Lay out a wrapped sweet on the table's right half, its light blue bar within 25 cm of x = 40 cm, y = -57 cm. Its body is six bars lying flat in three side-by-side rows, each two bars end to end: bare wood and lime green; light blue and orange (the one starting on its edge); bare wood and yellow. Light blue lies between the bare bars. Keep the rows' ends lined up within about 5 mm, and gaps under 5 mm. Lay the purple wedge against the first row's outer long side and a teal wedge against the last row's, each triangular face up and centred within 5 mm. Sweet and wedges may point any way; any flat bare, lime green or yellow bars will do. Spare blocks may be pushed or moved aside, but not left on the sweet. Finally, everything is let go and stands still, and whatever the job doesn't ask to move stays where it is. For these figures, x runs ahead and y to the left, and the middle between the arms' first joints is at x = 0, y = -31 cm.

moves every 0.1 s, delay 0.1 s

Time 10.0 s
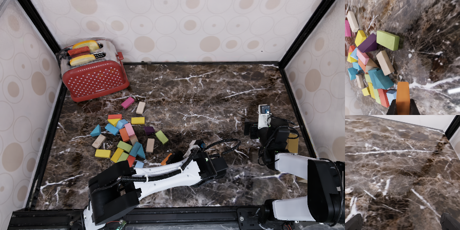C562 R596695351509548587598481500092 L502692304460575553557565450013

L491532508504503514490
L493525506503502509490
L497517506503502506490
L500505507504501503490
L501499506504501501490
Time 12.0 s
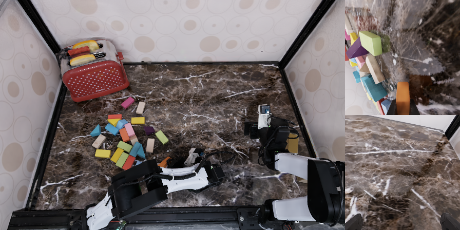C562 R596695351509548587598481500092 L499705305451566556543575449013

hold
L499499500500500500514
L499499500500500500510
L499499500500500500508
hold
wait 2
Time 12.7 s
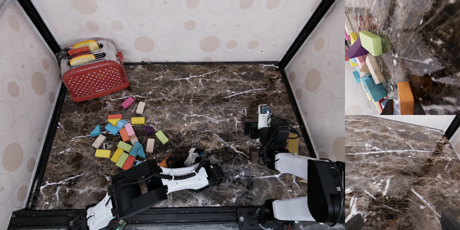C562 R596695351509548587598481500092 L499705305450566556543575449023

L502498496
L506496493
L511492486
L515489481
L512479479
L505471481497499501500
L493477492486500489506
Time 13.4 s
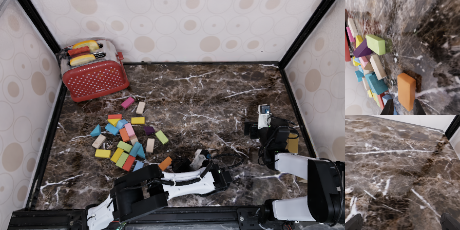C562 R596695351509548587598481500092 L505699302453566558544575450023

L487485499475501475506
L484492506467503463510
L495498510464505455507
L507510506465510455508
L515517501466514457505
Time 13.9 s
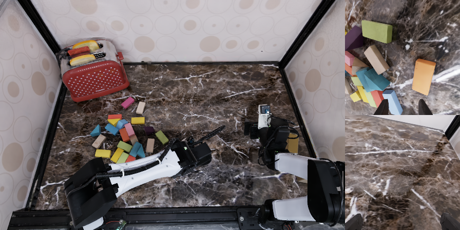C562 R596695351509548587598481500092 L494693305476591533567540438036

L520519496475514469500
L523515494484512480500
L524506493493511487500
L520504492496509491500
L515504494497506494500
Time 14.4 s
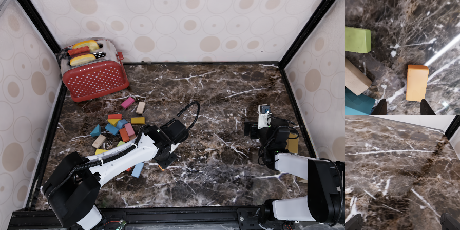C562 R596695351509548587598481500092 L494698307502599511570506428039

L512504495498505495500
L511504495498504496500
L511504496498504496500
L508504496498503497500
L505503497499502498500
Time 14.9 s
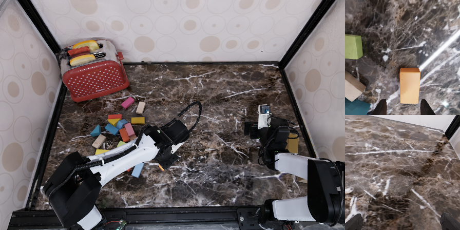C562 R596695351509548587598481500092 L496699306506599509567503426039

L502501499
L501500499
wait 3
L500509499498499502500
L500518498496499505500
L499523496495499506500
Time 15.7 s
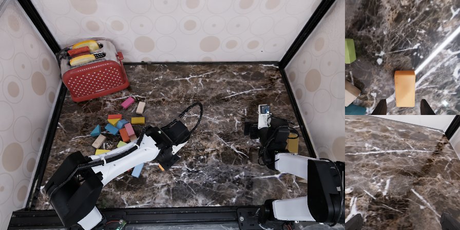C562 R596695351509548587598481500092 L497700305507600507566501425039

L499521497495498506500
L499512499497498504500
L499508500498498503500
L501503502
L502500502
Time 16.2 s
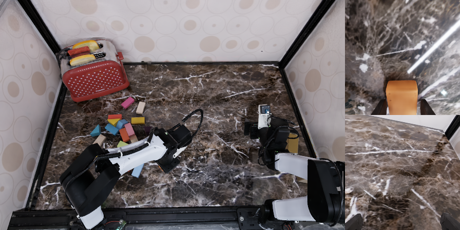C562 R596695351509548587598481500092 L496708303499600501565501424039

L502498503
L502497503
L502497503
L502497503
L502497503
L502498503
hold
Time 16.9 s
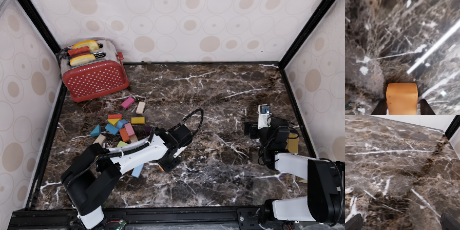C562 R596695351509548587598481500092 L497708304500600501566501425039

hold
hold
hold
hold
L499500499500500500481
L499500499500500500481
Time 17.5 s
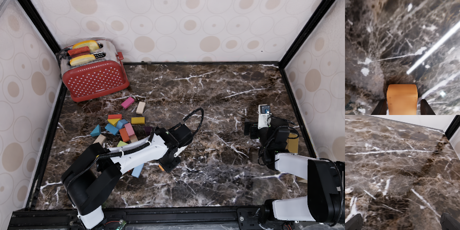C562 R596695351509548587598481500092 L497708304500600501567501425035

L499500499500500500490
L499500499500500500493
L499500499500500500493
L499500499500500500493
L502487502503500496490
L505475504506500493490
L506465505505500493490
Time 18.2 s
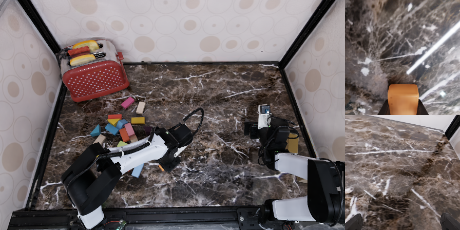C562 R596695351509548587598481500092 L497708304500600502567501425028

L506459505504500495490
L516466503503502496490
L525474502503505497490
L545484499503510497490
L562493499502513497490
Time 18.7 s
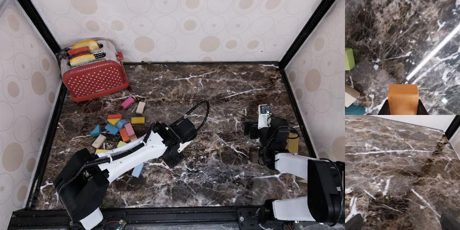C562 R596695351509548587598481500092 L503696306506600507564501424028

L560511499500513501490
L549523498498511503490
L525523498498507505490
L508519499497504505490
L501508500499503503490
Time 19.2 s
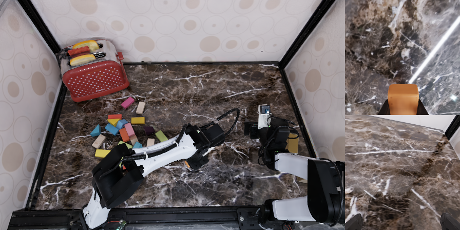C562 R596695351509548587598481500092 L523702305506600505554501416028

L501501501
L502499502
L502499503
L503499503
L503499503
L502499502
